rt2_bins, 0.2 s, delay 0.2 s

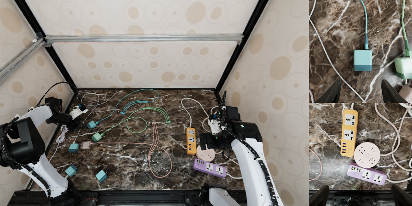R 202 -327 189, 25 0 -97, 1 -100 0, 95. L 389 377 74, 32 -38 -87, -76 -66 1, 62. Camera -60 -58 798, 64 -1 -77, -1 -100 0

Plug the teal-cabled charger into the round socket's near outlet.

0 128 128 128 128 128 128 0 132 124 118 128 128 128 89
